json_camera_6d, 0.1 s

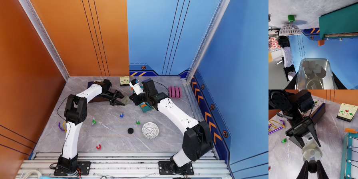R -15 50 823, -64 4 76, 69 -39 60, 15. L -73 86 907, 93 38 2, 30 -78 55, 45. Camera 879, 0 -65 -76
{"right": {"position": [-0.015, 0.050, 0.823], "rotation": [-0.321, -0.919, -0.227, 0.695, -0.392, 0.603], "gripper": 0.015}, "left": {"position": [-0.073, 0.086, 0.907], "rotation": [-0.223, 0.506, 0.833, 0.304, -0.776, 0.552], "gripper": 0.045}}

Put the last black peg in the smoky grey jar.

{"right": {"position": [-0.021, 0.051, 0.831], "rotation": [-0.312, -0.915, -0.256, 0.686, -0.404, 0.605], "gripper": 0.000}, "left": {"position": [-0.073, 0.086, 0.907], "rotation": [-0.222, 0.507, 0.833, 0.304, -0.775, 0.553], "gripper": 0.034}}
